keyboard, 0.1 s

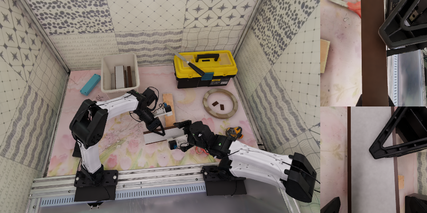R 83 797 337, -62 60 50, -13 -71 69, 87. L 11 804 341, 64 61 -47, 15 -70 -70, 22. Camera 920, 0 85 52, 100 0 0

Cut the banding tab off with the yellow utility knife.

R> d6 r7 e1 j1 L> x22
